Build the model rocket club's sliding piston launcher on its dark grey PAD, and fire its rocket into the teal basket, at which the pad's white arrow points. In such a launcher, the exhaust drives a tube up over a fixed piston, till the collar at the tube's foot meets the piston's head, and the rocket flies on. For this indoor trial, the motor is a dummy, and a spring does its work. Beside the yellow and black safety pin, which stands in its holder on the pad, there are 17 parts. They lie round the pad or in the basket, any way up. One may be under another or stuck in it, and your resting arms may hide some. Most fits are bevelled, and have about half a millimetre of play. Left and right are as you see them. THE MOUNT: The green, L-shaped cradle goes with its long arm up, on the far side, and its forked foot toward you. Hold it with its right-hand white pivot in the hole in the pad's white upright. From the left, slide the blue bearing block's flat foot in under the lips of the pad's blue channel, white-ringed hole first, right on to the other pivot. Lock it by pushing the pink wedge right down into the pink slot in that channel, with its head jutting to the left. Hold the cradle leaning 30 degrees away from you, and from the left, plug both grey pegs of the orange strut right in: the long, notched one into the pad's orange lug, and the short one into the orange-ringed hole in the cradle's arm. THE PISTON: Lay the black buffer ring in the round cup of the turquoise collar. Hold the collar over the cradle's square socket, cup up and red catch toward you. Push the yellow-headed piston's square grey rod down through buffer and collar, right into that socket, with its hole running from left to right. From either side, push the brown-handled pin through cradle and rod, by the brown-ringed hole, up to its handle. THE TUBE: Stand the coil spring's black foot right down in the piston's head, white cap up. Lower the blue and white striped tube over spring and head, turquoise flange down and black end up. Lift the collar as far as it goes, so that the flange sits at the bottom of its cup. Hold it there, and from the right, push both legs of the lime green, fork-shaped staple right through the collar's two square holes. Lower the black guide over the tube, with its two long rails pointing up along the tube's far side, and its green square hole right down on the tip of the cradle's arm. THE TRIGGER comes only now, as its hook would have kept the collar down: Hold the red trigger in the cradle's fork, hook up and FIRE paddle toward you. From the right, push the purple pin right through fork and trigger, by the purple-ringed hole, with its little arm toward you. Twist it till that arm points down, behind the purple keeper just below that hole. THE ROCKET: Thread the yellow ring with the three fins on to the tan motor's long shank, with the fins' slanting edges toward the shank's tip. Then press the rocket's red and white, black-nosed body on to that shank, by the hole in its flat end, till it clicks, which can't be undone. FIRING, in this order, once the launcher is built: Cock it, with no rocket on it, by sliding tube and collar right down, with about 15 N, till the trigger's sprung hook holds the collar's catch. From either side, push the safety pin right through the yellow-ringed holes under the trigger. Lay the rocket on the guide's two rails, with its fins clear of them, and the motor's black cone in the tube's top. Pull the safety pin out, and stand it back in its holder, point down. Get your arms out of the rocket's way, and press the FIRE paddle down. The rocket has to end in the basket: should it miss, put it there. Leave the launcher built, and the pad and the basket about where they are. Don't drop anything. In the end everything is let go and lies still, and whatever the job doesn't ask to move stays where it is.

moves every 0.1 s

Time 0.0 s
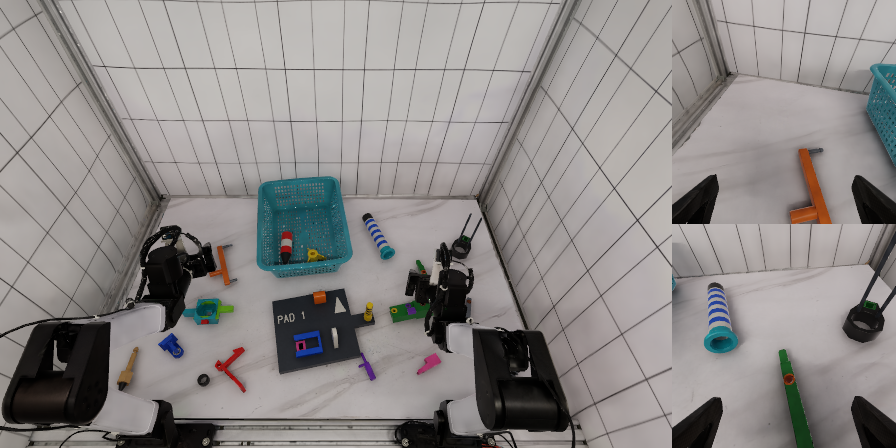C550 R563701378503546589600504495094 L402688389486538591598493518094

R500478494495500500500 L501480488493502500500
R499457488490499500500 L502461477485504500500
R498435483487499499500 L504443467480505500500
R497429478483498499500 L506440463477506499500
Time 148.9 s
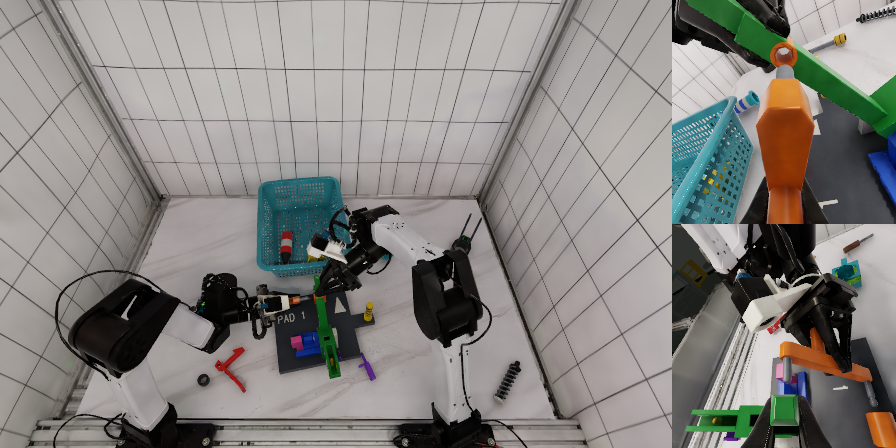C550 R488681351422546458481547586015 L478700356591525532517547413016

hold
R500500502497501501490
R500501503496501501490
R500500502497501501490
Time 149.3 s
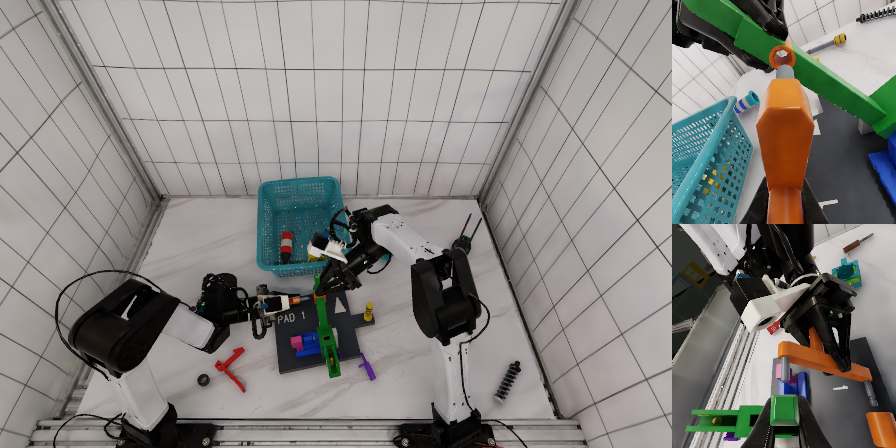C550 R488681351422545457481549585015 L478700356591525532517547413016

hold
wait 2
L502500501
L505500502
L505500503
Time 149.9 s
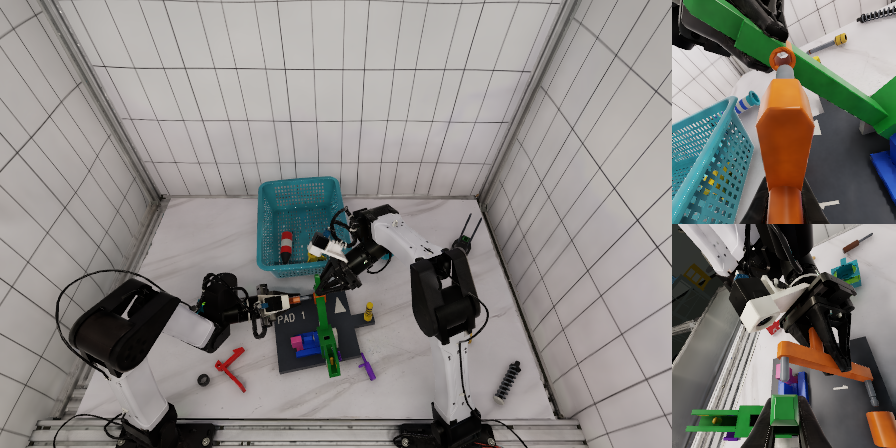C550 R488681351422545457481550585015 L478700357592525532517547413016

L504500502
L502500501
L502501500
L502501500
L502500500
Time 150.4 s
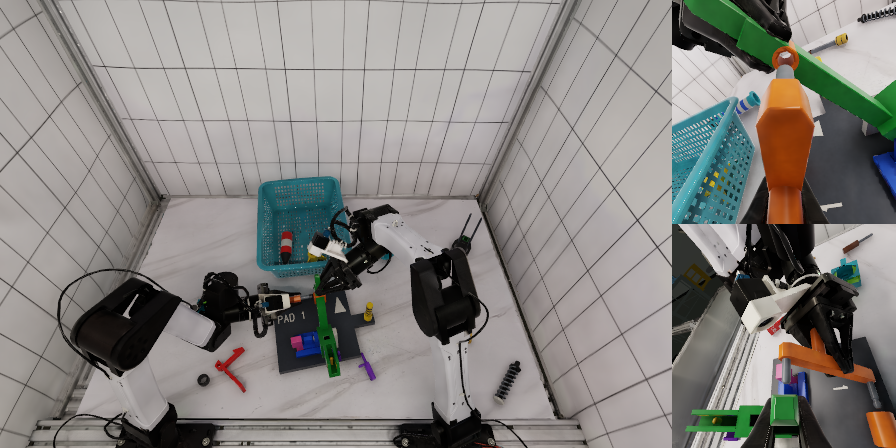C550 R488681351421544457481550585015 L479700357592525532517547413016

hold
hold
hold
hold
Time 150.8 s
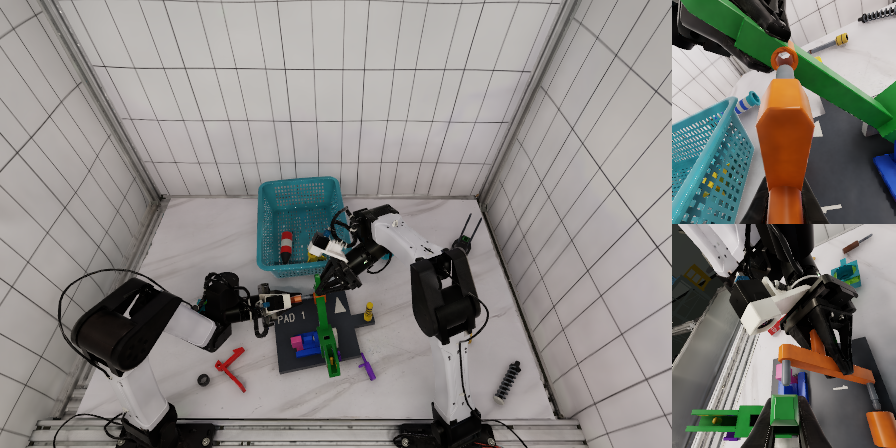C550 R488681351421544457481550585015 L479700357591525532517547413016

L500500502
hold
hold
hold
